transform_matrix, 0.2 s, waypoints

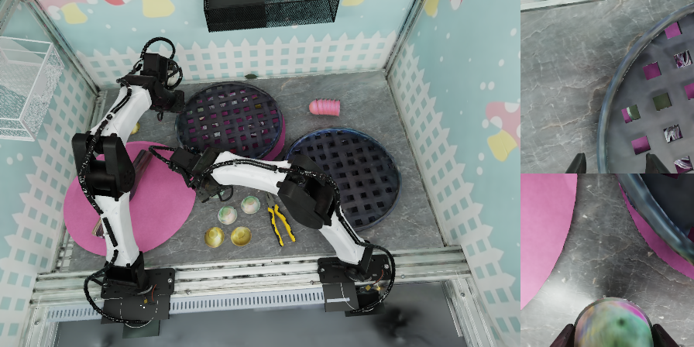R 257 87 62, 28 8 -96, 45 -89 6, 57. L 538 207 116, 48 -8 -88, -17 -99 0, 43. Camera -139 -50 899, 46 -1 -89, -6 -100 -2
right matrix: 0.846 0.454 0.279 0.257 0.450 -0.889 0.082 0.087 0.286 0.056 -0.957 0.062; gripper: 0.057
left matrix: 0.864 -0.166 0.476 0.538 -0.145 -0.986 -0.079 0.207 0.482 -0.001 -0.876 0.116; gripper: 0.043

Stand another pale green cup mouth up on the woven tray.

right matrix: 0.829 0.460 0.319 0.263 0.433 -0.888 0.156 0.098 0.355 0.009 -0.935 0.087; gripper: 0.045
left matrix: 0.864 -0.165 0.476 0.538 -0.145 -0.986 -0.079 0.207 0.483 -0.001 -0.876 0.116; gripper: 0.044
